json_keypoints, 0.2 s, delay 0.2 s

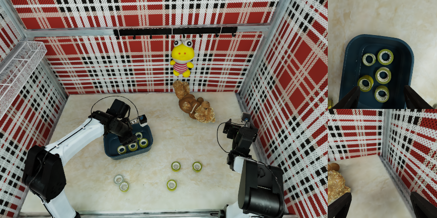R 412 -431 155, 91 -34 -23, -34 -94 4, 86. L 370 86 133, 27 -32 -91, -90 -42 -12, 64. Camera -101 -70 904, 63 1 -78, -1 -100 -1
{"right": {"points": [302.4, -390.7, 182.3, 429.9, -381.5, 152.7, 393.8, -481.4, 157.0]}, "left": {"points": [337.9, 124.8, 241.5, 332.4, 68.8, 127.5, 408.0, 103.7, 137.5]}}

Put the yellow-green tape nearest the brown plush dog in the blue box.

{"right": {"points": [302.5, -392.0, 180.1, 429.9, -383.2, 149.5, 393.4, -483.1, 153.8]}, "left": {"points": [285.1, 22.9, 224.4, 280.1, -35.9, 111.8, 347.4, 14.7, 113.9]}}
